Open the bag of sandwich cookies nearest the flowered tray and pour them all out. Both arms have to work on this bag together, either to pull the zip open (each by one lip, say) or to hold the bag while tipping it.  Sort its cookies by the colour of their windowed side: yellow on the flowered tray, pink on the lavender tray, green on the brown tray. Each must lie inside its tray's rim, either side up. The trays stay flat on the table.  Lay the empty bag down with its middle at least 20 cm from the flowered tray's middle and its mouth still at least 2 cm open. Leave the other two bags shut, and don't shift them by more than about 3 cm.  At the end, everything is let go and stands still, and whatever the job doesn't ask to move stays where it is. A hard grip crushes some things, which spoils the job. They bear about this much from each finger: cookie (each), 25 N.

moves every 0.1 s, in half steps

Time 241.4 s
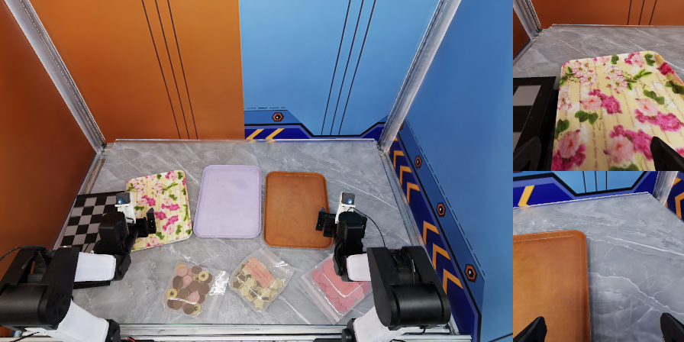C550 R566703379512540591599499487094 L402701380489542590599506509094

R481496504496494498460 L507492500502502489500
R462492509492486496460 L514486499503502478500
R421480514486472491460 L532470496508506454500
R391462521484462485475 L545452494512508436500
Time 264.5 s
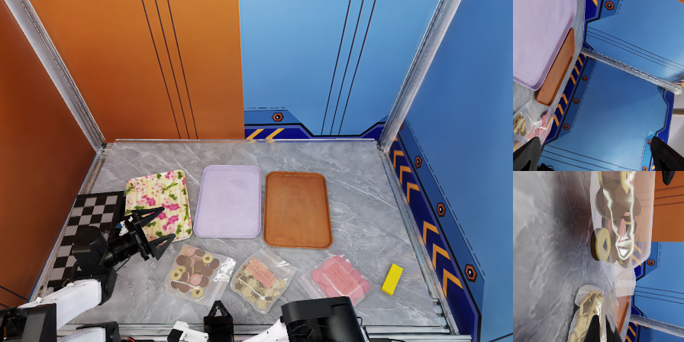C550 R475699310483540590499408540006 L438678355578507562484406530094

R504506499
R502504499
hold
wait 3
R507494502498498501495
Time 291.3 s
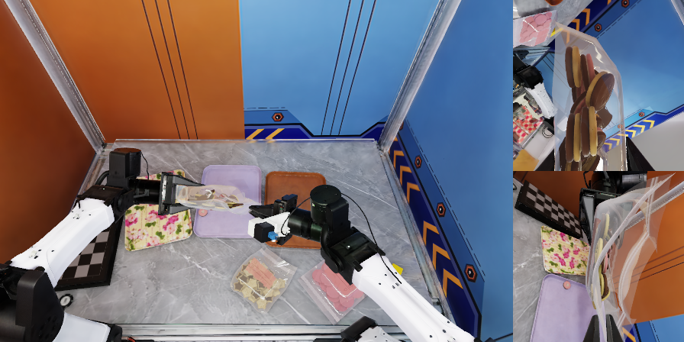C550 R497646347412522542509421560006 L466649356599513501508437577046

R503480500490502513495 L496498525524492505490
R504480502491502512495 L496498525524492505490
R503480500491502512495 L496498525525494504490
R502480503494502512495 L496496525525492504490
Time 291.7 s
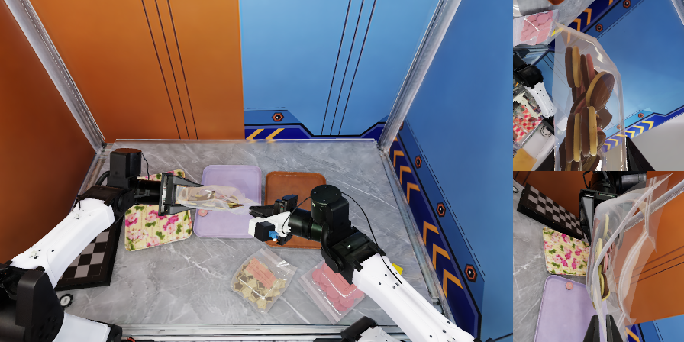C550 R497646347412522541510423563006 L466649356599514501508438578046

R502480503497502510495 L495496526528494504490
R502480503499504508495 L495496526530494503490
R501480504500504507495 L495494526530494503490
R501480504502504506495 L496494528532494503490
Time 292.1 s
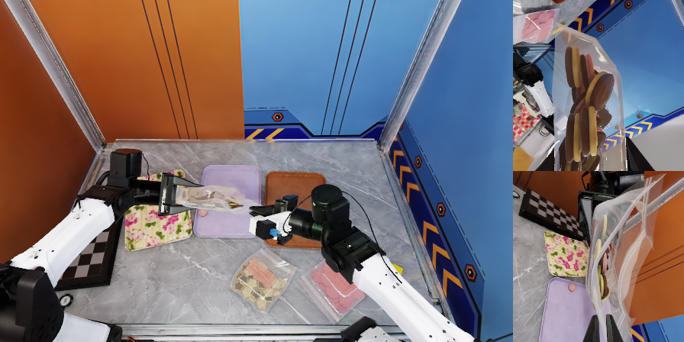C550 R497646347411522540511425565006 L466649355599514500508440580046

R500482503504502505495 L496494528532494503490
R500482503505502504494 L496494528532494503490
R500482503507502502494 L496494528534494502490
R500482503508502504514 L496494528534494502490
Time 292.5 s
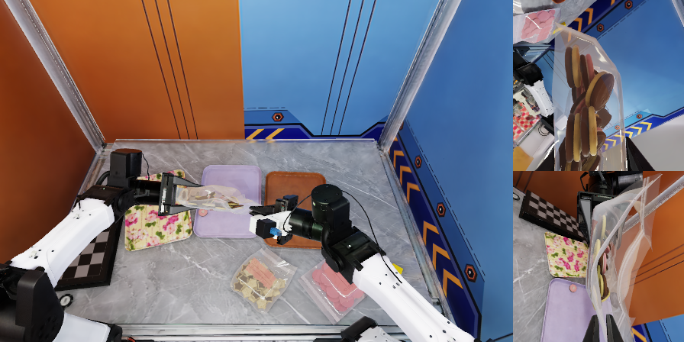C550 R497646347411522541513427567008 L466649356599514500508440579046

R500484503507502502512 L496494528535494504490
R500488503512500499509 L495496526531494505490
R496518498510496490500 L496500521521494504490
R490606497485492474500 L499482506513500498490
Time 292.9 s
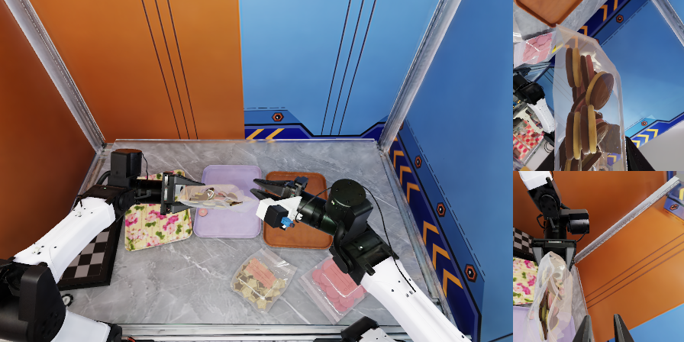C550 R499622347411497546529419550019 L465653360598519508507432573046

R485664506467494462500 L500470497510504493490
R487660502464494462500 L501468494507504492490
R494630495471494467500 L502470493505506494490
R500590487477494475500 L503474490502506493490
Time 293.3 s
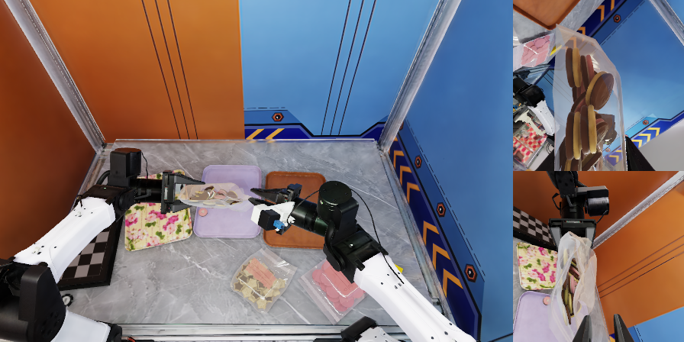C550 R497635350411508546522420556019 L465652361598518508507430571046

R502566486480496480500 L503476490502506493490
R500556487481496484500 L500478493502504496490
R502546489483498488500 L501482494
R500536490484498492500 L500488497
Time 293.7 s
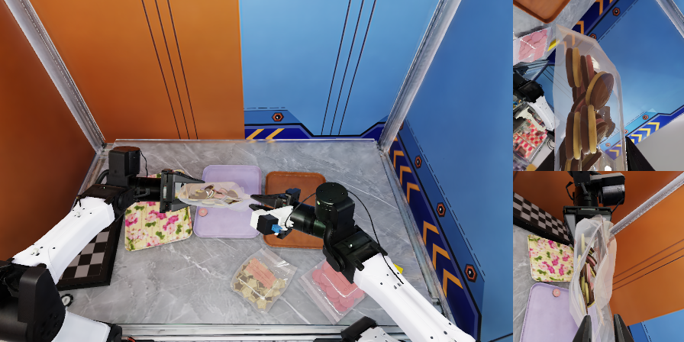C550 R497640349412515544516421559019 L465649360599516506507429570046

R501526492488500494500 L499494498
R501514494492500496500
R500506497 L500504500
L500504500
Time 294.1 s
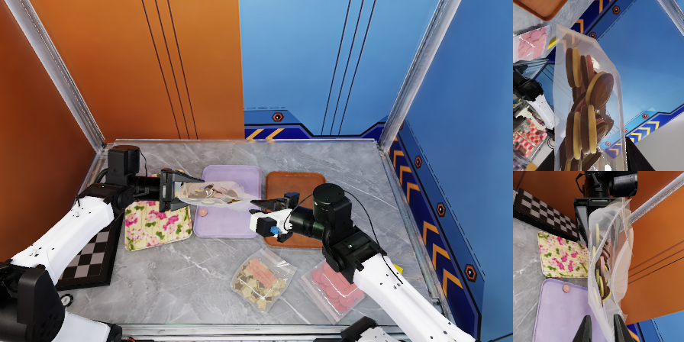C550 R497644348412520543514424563019 L465649360599515506507429570046

R501494502
R501492502
R501492502
R501492502
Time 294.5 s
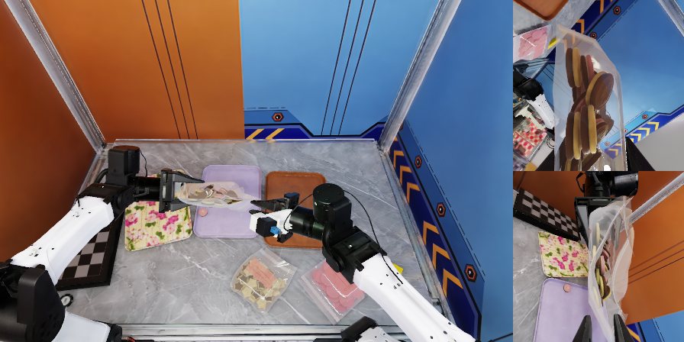C550 R497644348412520543514424564019 L465649359599516506507430571046

R501492502
R501492502
R501492502
R501492502
R504492499
R508492497
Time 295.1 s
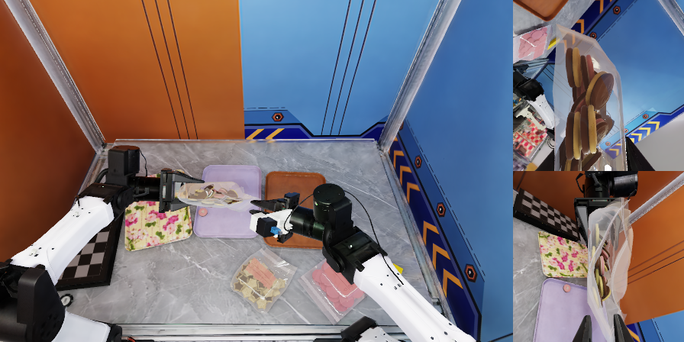C550 R498643347412519543514424563019 L465649359599516506507429570046

R512494496
R512496493
R511502494
R508508497
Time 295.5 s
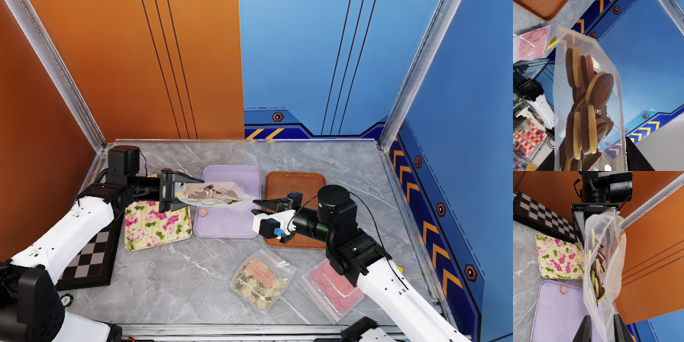C550 R499641346412517543515423561019 L465649359599516506507429570046

R506512498
R504512499
R504512502
R503512500
